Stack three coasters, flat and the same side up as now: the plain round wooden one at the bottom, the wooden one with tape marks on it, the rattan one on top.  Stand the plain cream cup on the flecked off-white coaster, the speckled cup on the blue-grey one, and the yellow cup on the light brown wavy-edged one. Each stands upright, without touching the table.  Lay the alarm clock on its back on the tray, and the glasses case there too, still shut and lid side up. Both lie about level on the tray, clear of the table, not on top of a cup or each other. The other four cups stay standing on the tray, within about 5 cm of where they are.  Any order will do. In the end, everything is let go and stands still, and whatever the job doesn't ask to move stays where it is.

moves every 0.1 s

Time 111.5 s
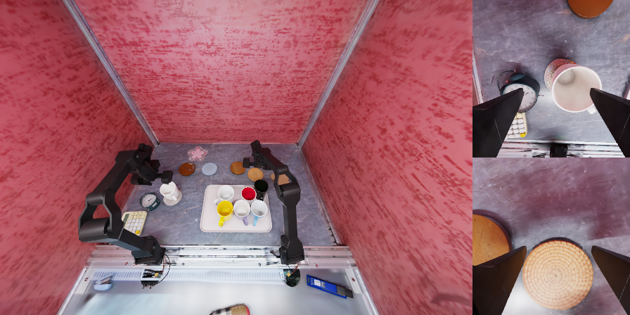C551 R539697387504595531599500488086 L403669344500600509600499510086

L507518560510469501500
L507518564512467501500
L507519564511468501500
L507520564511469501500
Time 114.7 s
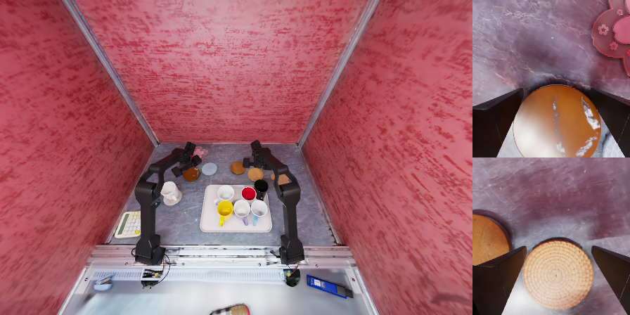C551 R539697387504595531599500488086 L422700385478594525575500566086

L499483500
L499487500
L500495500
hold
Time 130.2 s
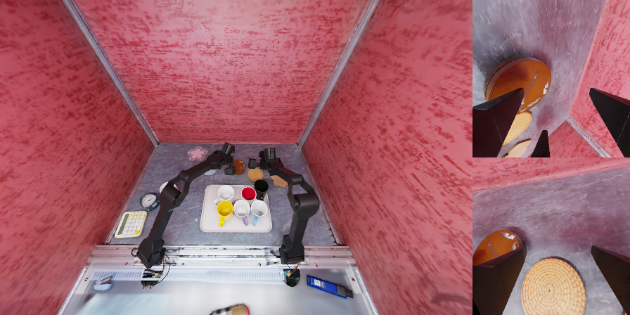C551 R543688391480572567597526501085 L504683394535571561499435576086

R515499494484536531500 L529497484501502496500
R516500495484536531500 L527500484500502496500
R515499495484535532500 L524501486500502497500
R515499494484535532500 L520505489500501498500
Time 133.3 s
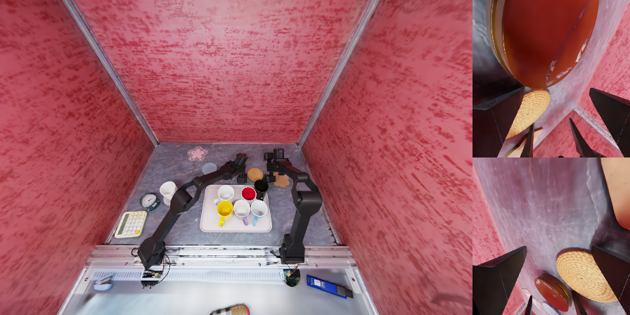C551 R552695387475580554505557418085 L523693386542567561498433574085

R493501499 L508502499
R492501499 L508502499
R491501499 L508503498
R490501499 L508503497
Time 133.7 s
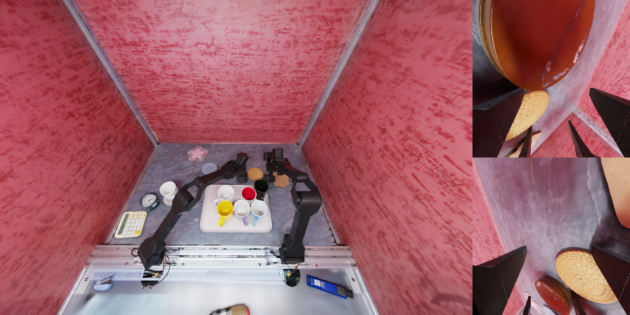C551 R552695387478581555504557418085 L523693388539568562498433574085

R492499498 L507500496
R493497498 L507498495
R493493498 L506494495
R493489498 L506489496
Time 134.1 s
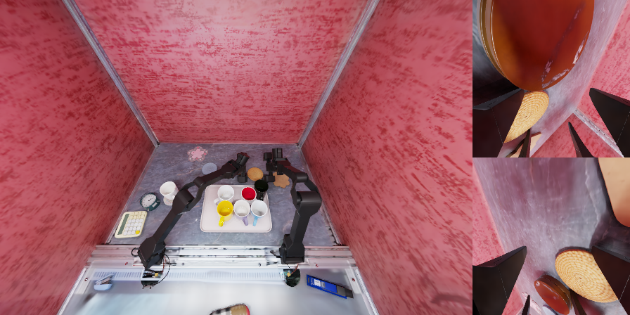C551 R552694387479581554504556417086 L523693388538569562499433575085

R492484499 L506486496
R494483499 L506482496
R494490499 L507488495
R494496500 L507494495
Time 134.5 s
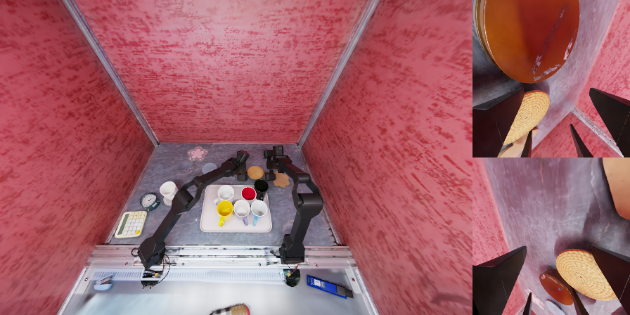C551 R552689387478581554504556418086 L523689388538569562499434575085

R494499500 L507498495
R494499500 L507497496
R494499499 L507497496
R494499499 L507498495
R494499500 L507497496
R494500499 L507497495
R494499499 L507497496
R494499499 L507498495
R494500499 L507498495
R494499499 L508497496
R494499499 L508497496
R494499500 L507497495
R494499500 L507497495
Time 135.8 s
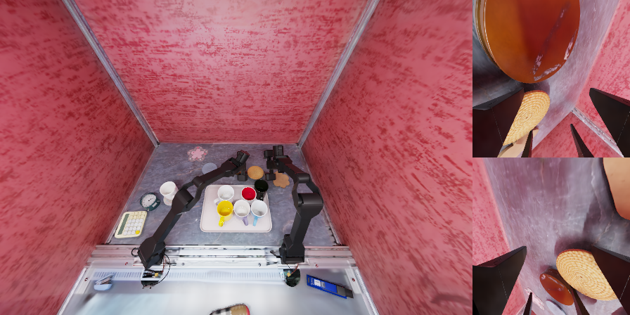C551 R552689387478581554504556417086 L523689388538569562499434575085

R494499499 L507497495
R494499499 L508496496
R494500499 L507497496
R494500499 L507497495
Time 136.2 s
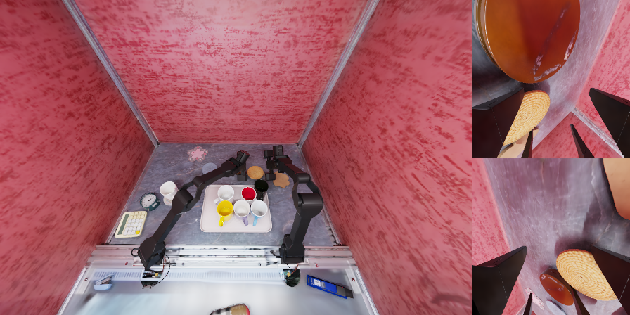C551 R552689387478581554504556418086 L523689388538569562499434575085

R494499499 L507497495
R494500499 L508497496
R494499499 L508496496
R490492501 L504491497
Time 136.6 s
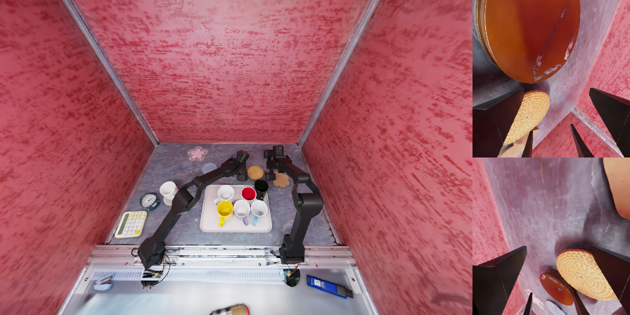C551 R552689387478581554504556417086 L523689388538569562499434575085

R486487502 L500485498
R478486506 L491484503
R471487509 L485487506
R463493513 L476493510
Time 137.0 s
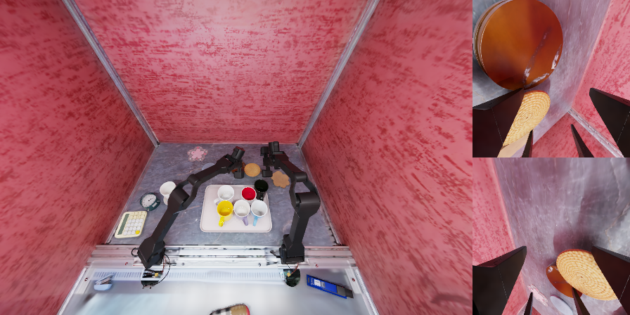C551 R544684390478581554505557418086 L516685391538569562498434575085

R457497516 L470495513
R453499516 L467498515
R454498516 L468498514
R461497514 L475497511
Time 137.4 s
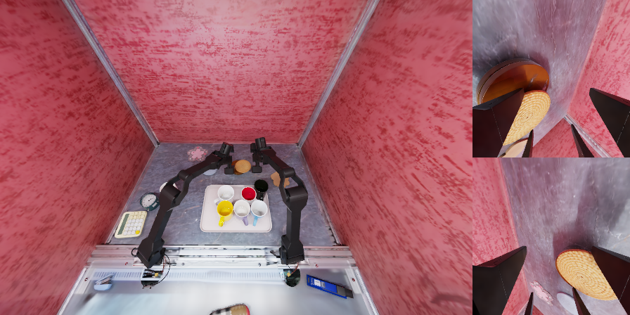C551 R529684397478581554505556418086 L500684398538569561498434575085

R467498511 L480497509
R477501507 L491500504
R483505504500499502500 L496503501
R490508501 L503505499
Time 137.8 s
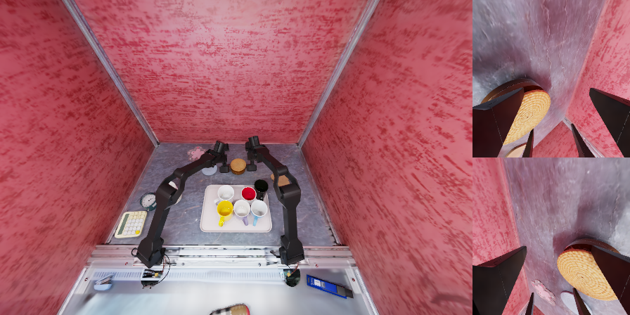C551 R523685401478581554504556418086 L494686401539569561497434575085

R493508499 L507506497
R493506498 L507503497
R494504499 L507502497
R497501499 L505499497
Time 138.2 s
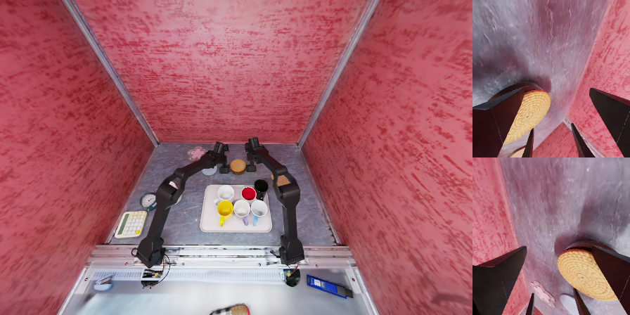C551 R523687401478581555504557418086 L494687401539569561497434575085

R499500499 L503499496
R501501498 L500498497
R504499499 L497498498
R506499499 L495498498
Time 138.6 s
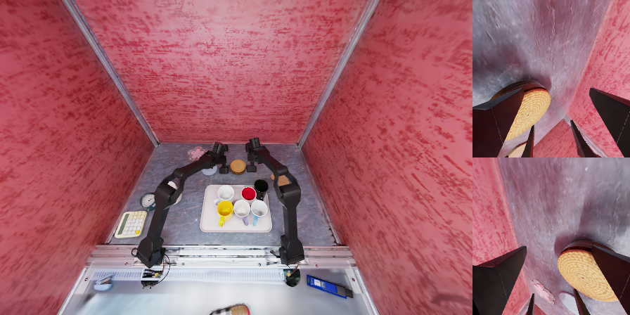C551 R523687400475581554504556418086 L494687400542568560497435576085

R507498499 L493498499
R508495500 L493497499
R507493500 L493494500
R504488499 L496488500
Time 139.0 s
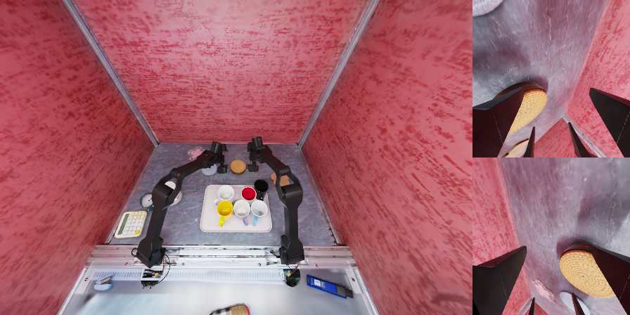C551 R526685400475581554504556417086 L491685400542568560497434575085

R503485499 L498486499
R500490500 L500490499
R500497500 L500495500
hold
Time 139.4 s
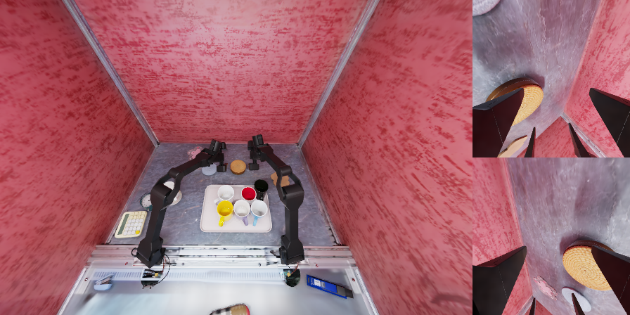C551 R526682400475580554504557418086 L491681400542568560497434575085

hold
hold
hold
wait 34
R503497495500495497460 L500499494502505504460
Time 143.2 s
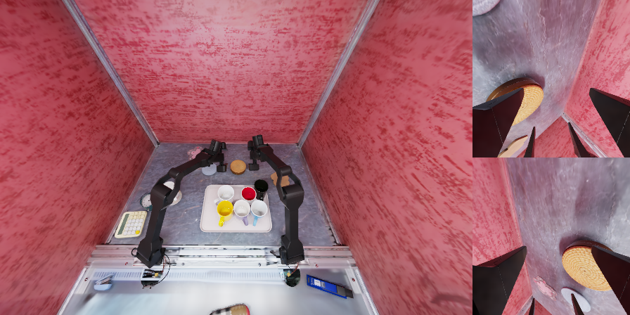C551 R526682400475581554505556418079 L490682399542568560499434575078

R505496489500489494460 L499498488504510507460
R508493479501480489460 L496496478506519512460
R510491473501474486476 L495495471508525516476
R513487466501467483500 L494492463510532520500
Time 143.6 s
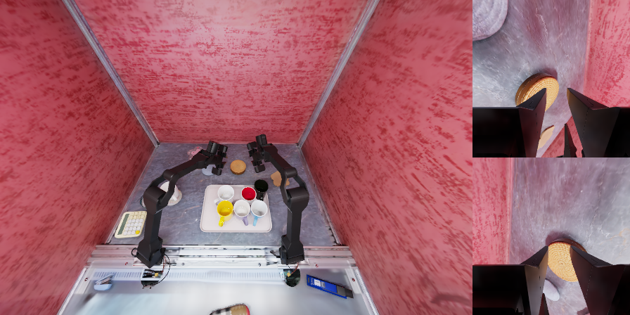C551 R529678391472584546538554425027 L489680390548571553531431565026

R515486461501463480500 L492492458511535523500
R517485459501461479500 L492493455511538524500
R517484458501461479500 L491492456512538524500
R517484459501461479500 L492493455511538524500
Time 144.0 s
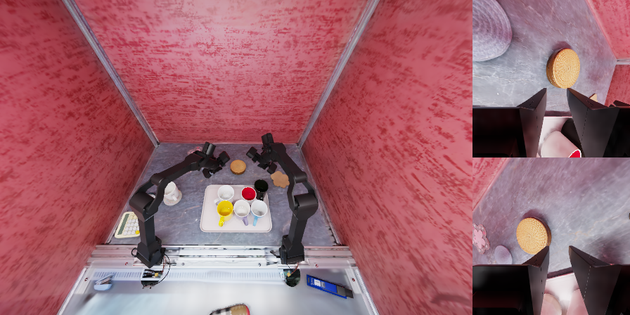C551 R535671375474591532583538460025 L486676372549579537577441525026

R517484459501460479500 L493492455511538524500
R518485459501461479500 L492492455511537523500
R517485460501461480500 L491492456512538523500
R515487466501467483500 L490492457512537523500
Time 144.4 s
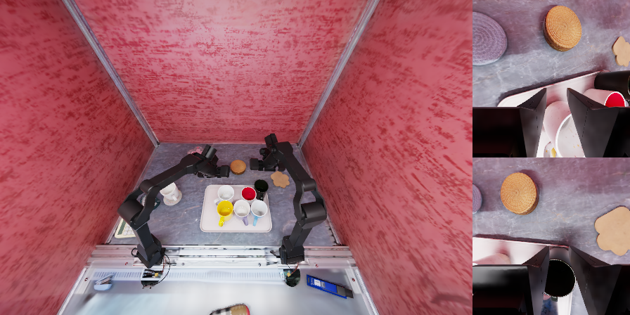C551 R542664359485596522598513512025 L483672354540588525590468470026

R513489471501472485500 L491492457512537523500
R509492480501481489500 L492494462509532520500
R506495486500487493500 L493494469508527518500
R503497494500494497500 L495496478506519512500
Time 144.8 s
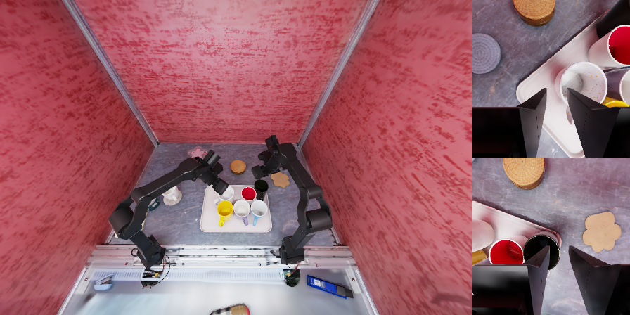C551 R545661352492598520593500537025 L480668340527594521572495431026

R501499498 L497497485504513508500
L498499493502506504500
L499499498
hold
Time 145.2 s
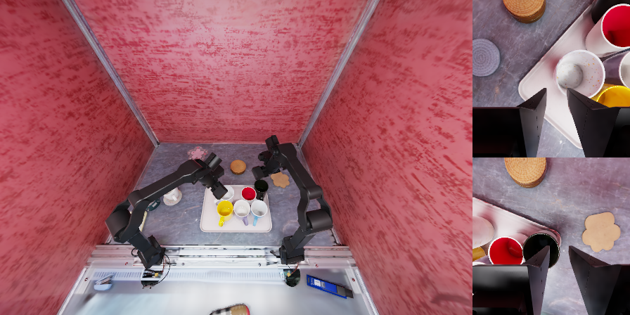C551 R545661351492598520593500538025 L479668337524595521566500425026

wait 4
L503508503
L507518506
L510524507499501499500
L509525507
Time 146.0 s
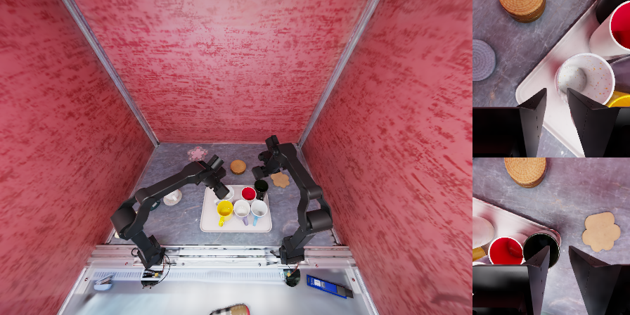C551 R545661351492598520593500538025 L482674340525594522566499425026

L508524506
L507522505
L506520504
L505518504
